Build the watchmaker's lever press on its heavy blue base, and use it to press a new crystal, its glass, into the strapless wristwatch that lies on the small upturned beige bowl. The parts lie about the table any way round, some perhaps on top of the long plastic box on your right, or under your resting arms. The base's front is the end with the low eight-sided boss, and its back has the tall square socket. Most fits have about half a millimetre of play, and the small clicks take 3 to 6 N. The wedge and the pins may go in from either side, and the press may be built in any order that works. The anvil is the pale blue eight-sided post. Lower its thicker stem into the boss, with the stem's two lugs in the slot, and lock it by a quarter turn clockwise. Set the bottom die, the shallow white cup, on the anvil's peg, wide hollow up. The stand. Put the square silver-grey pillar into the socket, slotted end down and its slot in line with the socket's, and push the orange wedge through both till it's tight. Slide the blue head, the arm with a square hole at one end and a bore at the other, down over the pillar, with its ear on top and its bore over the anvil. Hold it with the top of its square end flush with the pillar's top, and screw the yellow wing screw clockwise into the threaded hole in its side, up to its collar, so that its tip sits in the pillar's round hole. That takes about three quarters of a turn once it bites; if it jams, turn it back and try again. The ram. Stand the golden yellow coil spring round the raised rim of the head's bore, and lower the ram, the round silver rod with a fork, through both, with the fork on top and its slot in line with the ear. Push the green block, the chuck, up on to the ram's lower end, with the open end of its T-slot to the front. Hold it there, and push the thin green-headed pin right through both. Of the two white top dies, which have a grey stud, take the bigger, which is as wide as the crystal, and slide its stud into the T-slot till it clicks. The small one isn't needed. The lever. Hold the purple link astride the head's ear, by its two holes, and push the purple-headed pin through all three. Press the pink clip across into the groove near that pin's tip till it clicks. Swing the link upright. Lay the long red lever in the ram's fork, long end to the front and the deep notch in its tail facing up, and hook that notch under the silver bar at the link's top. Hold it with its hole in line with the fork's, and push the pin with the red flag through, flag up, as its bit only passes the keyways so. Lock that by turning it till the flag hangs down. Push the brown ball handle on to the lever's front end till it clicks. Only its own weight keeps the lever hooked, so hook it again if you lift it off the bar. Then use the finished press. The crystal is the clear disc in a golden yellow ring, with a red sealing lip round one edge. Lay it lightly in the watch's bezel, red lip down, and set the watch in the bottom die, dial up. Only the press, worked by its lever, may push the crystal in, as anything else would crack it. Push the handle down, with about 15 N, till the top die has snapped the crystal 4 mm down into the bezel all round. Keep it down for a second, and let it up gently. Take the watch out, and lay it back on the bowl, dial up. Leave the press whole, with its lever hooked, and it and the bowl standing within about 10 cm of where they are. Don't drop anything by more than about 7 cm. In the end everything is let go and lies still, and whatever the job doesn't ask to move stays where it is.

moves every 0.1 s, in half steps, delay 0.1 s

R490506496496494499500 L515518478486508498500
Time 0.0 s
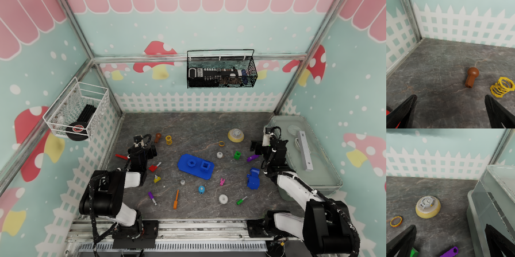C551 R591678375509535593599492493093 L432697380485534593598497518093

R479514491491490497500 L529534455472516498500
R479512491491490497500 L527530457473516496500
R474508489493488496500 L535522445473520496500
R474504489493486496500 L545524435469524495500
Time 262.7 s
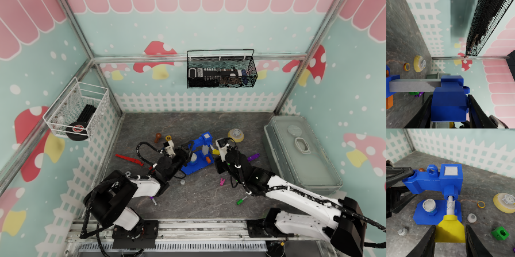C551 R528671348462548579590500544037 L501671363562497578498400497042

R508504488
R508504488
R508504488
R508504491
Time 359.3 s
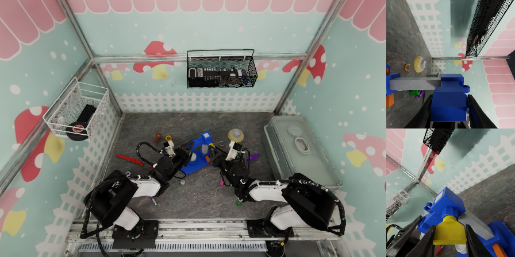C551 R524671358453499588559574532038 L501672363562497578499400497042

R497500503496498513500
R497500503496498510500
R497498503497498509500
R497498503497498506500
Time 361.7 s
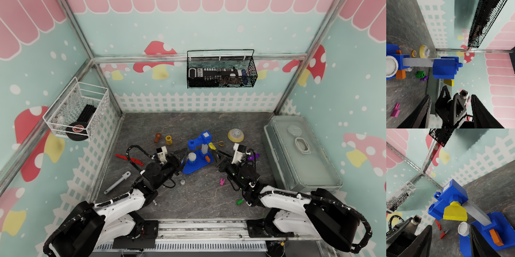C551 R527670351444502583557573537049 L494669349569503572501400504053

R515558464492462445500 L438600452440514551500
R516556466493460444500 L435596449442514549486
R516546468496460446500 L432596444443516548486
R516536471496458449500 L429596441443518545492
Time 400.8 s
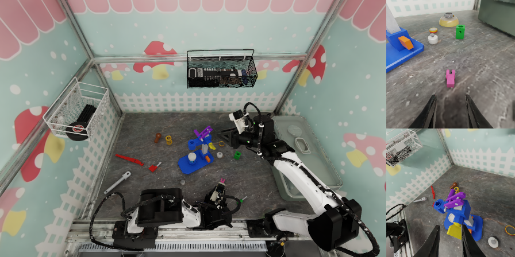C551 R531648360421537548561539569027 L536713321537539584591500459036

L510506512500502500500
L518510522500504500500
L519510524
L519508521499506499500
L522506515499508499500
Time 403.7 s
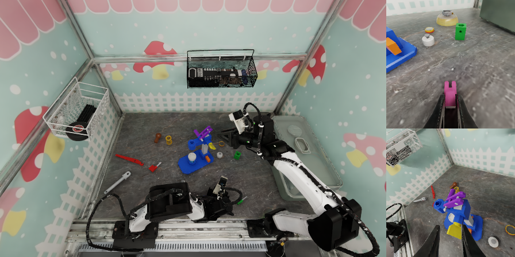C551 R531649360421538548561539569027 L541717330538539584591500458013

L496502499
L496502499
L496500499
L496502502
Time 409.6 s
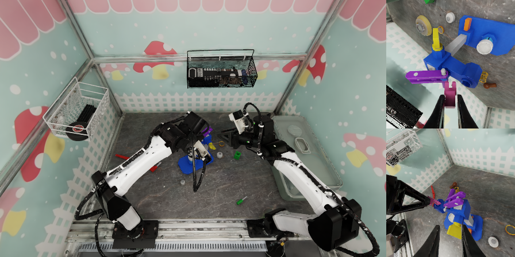C551 R531649360421538548561539569027 L504658357524578557426553458013

L521496507504504493490
L520496505504504493490
L514498502503504494490
L507498501
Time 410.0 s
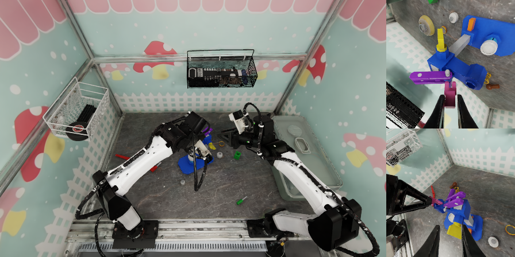C551 R531649360421538548561539569027 L506657358526577559427555460013

L504498498
hold
hold
hold
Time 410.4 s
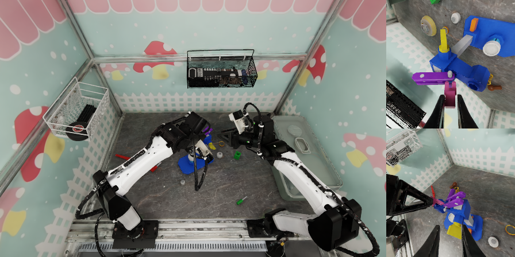C551 R531649360421538548561539569027 L507657358527576559428556461013

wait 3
L501500499
L504500496
L506502497
L506506500
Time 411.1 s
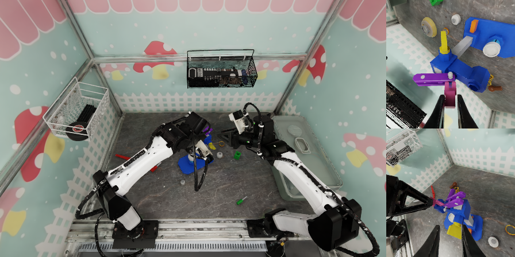C551 R531649360421538548561539569027 L508657358528576558427557461013

L504510504
L504512504
L504510504
L503506506
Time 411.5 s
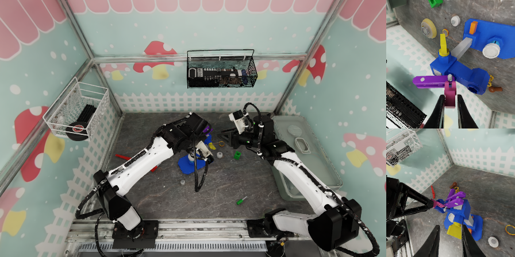C551 R531649360421538548561539569027 L508658357528576558427556462013

L503504506
L503504506
L502504504
L500504503
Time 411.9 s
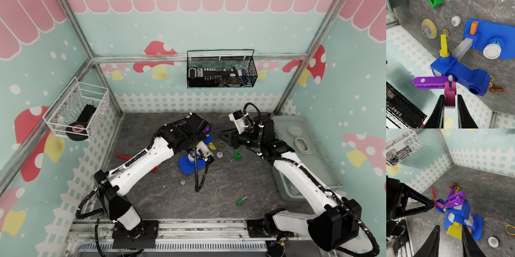C551 R531649360421538548561539569027 L509658358529576558427557462013

hold
hold
hold
L501502501
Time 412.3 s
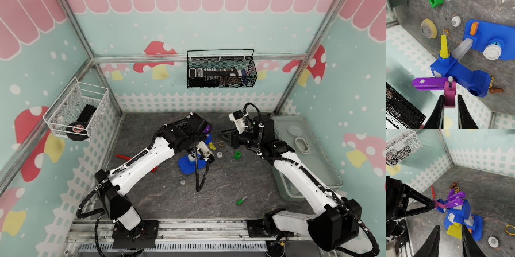C551 R531649360421538548561539569027 L509659358528576558427557461013

L503504503499500499490
L504506504
L504508504
L504510504
L503510503
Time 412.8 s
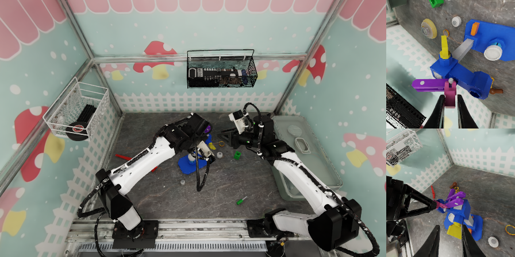C551 R531649360421538548561539569027 L509660358528576558428557461013

L502506504
hold
hold
hold
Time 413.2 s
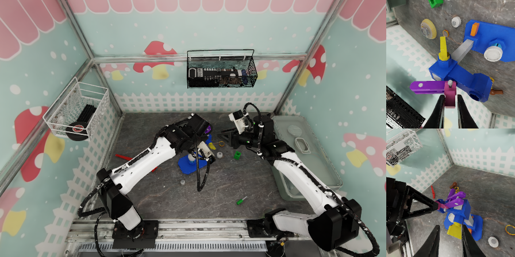C551 R531649360421538548561539569027 L510661359528576558428557461013

hold
L501504501499502501490
L504508501
L507512498497502503490
L508516497494504503490
L508520494493504504490
L510526493492506506490
L510528490490506504490
L508530486489506506490
L507530487489506506490
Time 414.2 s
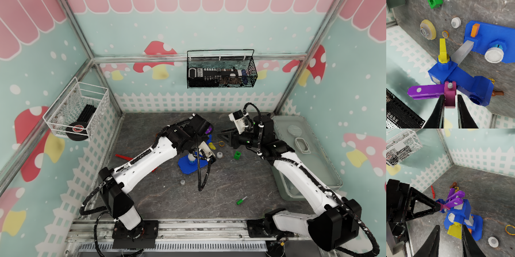C551 R531649360421538548561539569027 L511662359528577558427556461013

L507528487490506504490
L507528487490506504490
L505528489490506504490
L504520493493504504490
L501510496496502504490
L500504497499502501490
L499498499501500501490
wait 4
L499498499499500501514
L499498499499500501507
L497498497499500501505
L497494497
L491488492
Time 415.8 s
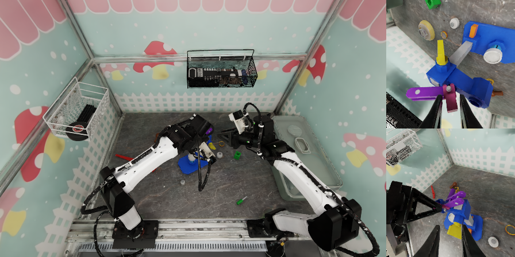C551 R531649360421538548561539569027 L511663359527578557427555460020

L488482486500498500500
L482466475
L478450465500496497500
L475434465497488486500
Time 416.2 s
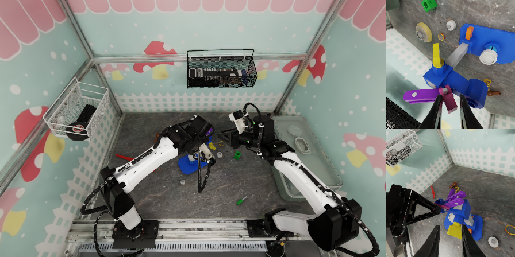C551 R531649360421538548561539569027 L510664357526579555425553459020

L475422468497478475500
L471434478492470468500
L470450485489466462500
L466470495486464462500
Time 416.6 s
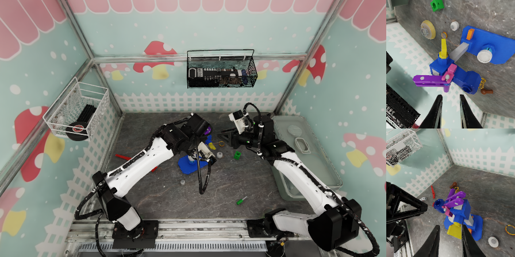C551 R531649360421538548561539569027 L508656353528578555434557452020

L465482502485464461500
L456498514483464459500
L458506521485464458500
L458510526486464456538
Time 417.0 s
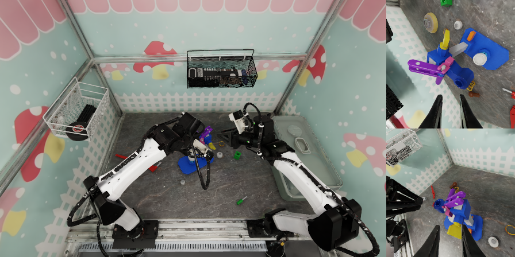C551 R531649360421538548561539569027 L503655353529579555450561439020

L461510532488466455538
L460514536490466455521
L459518541490468455500
L457520545492468456500
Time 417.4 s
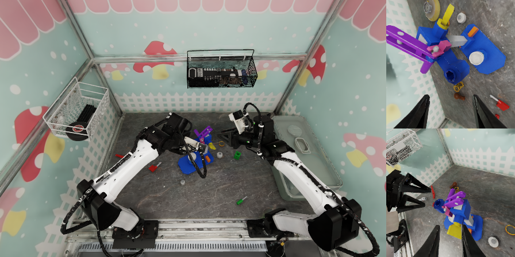C551 R531649360421538548561539569027 L493663358530579553476560424057

L457520548492468456500
L475504535498480465500
L477504533498480465500
L473508537499478463500
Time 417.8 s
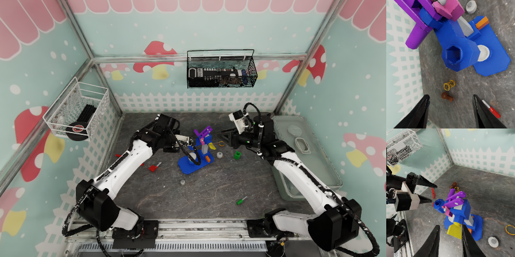C551 R531649360421538548561539569027 L485670364532579552498556417057

L477506533499482469500
L467514538498478470500
L470514543498478468500
L475516535498482470500
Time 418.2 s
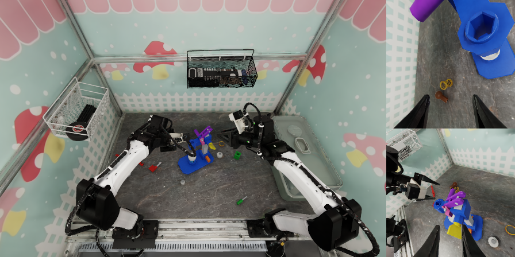C551 R531649360421538548561539569027 L480674369535577553514552416057

L468530542495478470500
L469536545492476468500
L477528539494480472500
L470532543492476470500
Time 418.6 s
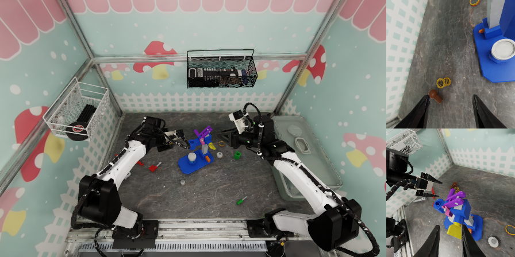C551 R531649360421538548561539569027 L474681374537576554531545416057

L471532545494476469500
L478524537495482473500
L471532539494478472500
L474534542494474469500
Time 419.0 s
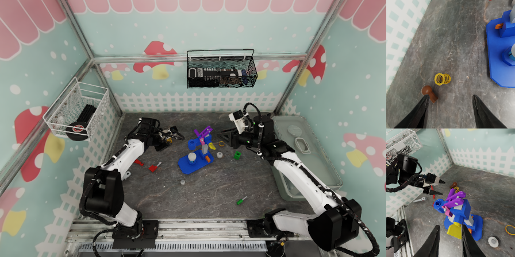C551 R531649360421538548561539569027 L468687380538575554546536418057

L471540547489468465500
L470544549488466464500
L481526537494476472500
L488518533495478473500
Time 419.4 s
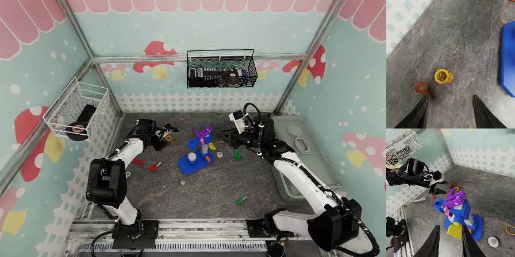C551 R531649360421538548561539569027 L463696386539575554562523425057

L492514531497478475500
L492518531495478473500
L492512523497484480500
L495510520498486482500
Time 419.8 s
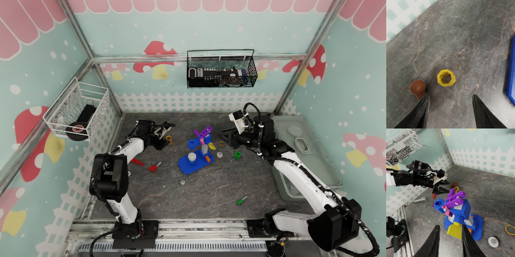C551 R531649360421538548561539569027 L462699389540573555571514431057

L496506518500488483500
L496510518497488483500
L496514516495486485500
L496508513498490487500
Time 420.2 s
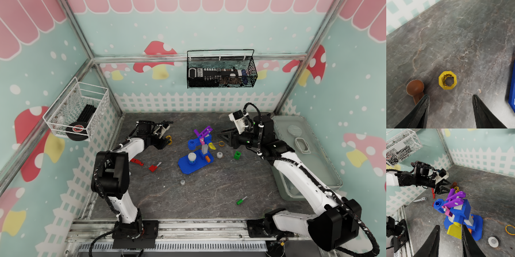C551 R531649360421538548561539569027 L462701391541572556576507435057

L499504513500492489500
L500506511500494492500
L499510510500496492500
L500506508501496493500
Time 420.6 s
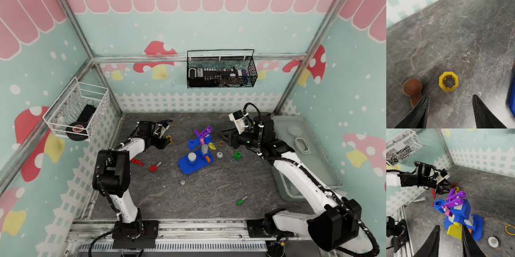C551 R531649360421538548561539569027 L462703392541572556579503439057

L499500507503498494500
L499496507
L499496504
L499498504
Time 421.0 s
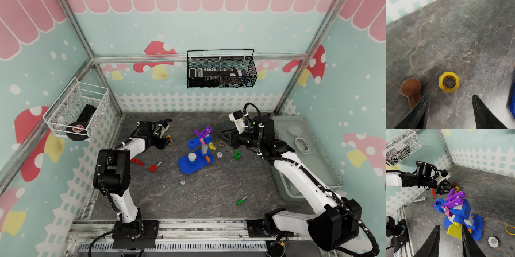C551 R531649360421538548561539569027 L462704393541572556580501440057

L499498504
hold
hold
hold
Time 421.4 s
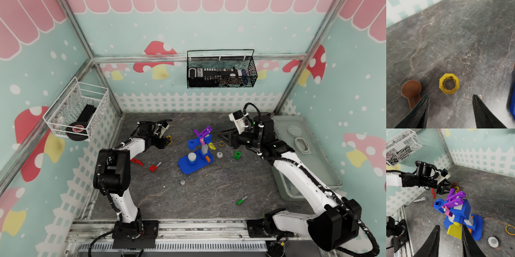C551 R531649360421538548561539569027 L462704393542571557580501440057

hold
hold
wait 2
L506510511
L510518521501498501500
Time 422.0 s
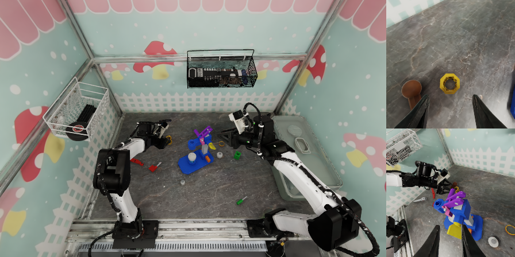C551 R531649360421538548561539569027 L462704394542571557580500440057

L510518524
L512508528
L512496531507498501500
L513492532509498503500
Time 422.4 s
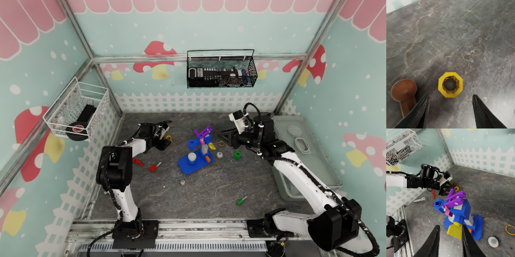C551 R531649360421538548561539569027 L462710394542572555581498441057

L513490529509498503500
L512490528507500504500
L511492527506500503500
L512494528506500503500
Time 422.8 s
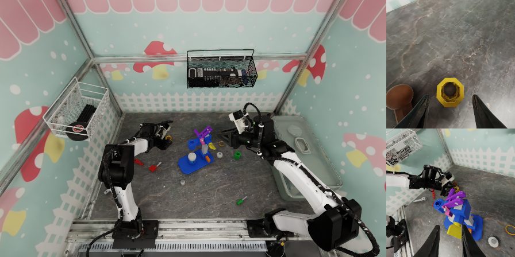C551 R531649360421538548561539569027 L464712396542572555581498441057

L513496524504500504500
L512492520504500504500
L510486518507500504500
L505482518507498504500
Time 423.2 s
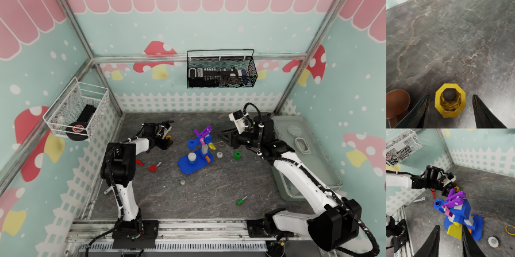C551 R531649360421538548561539569027 L465713397543572554580497440057

L503482517507498504500
L505482515506498503500
L505484515506498503500
L503484514506498503500
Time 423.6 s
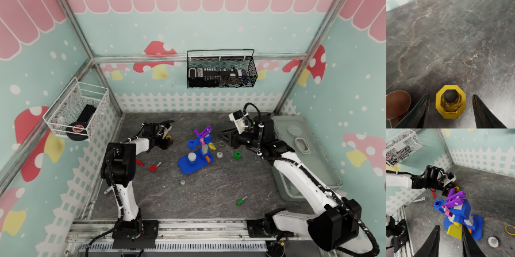C551 R531649360421538548561539569027 L465713398542572555580498441057

L502490510
L499494504
hold
L500498500500500500474
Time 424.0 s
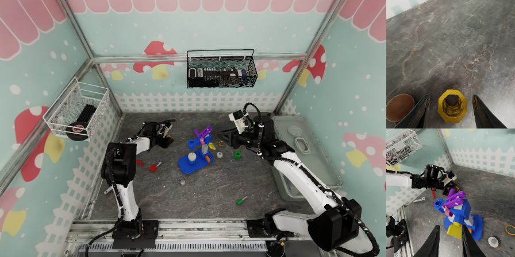C551 R531649360421538548561539569027 L465712400541571557581500441057

L500496500500502500474
L500496500500502500485
hold
hold
